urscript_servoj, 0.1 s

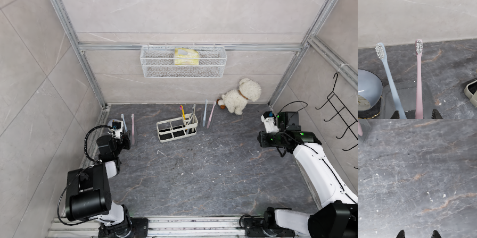R joints -3 72 63 -47 -5 -7, 326 -308 210, 57 5 -82, 9 -100 0, 26. L joints 15 86 27 41 24 8, 405 344 148, 95 -16 -28, -17 -99 1, 26. Camera -122 86 885, 64 -1 -77, -1 -100 1
servoj([-0.0514, 1.2482, 1.0949, -0.8166, -0.0803, -0.1177]) # right
rq_move(185) # right
servoj([0.2598, 1.5028, 0.4716, 0.7174, 0.4102, 0.1363]) # left
rq_move(185) # left

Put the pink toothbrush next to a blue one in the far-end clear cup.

servoj([0.2944, 1.2627, 0.5085, 0.2418, 0.4213, 0.2190]) # left
rq_move(186) # left
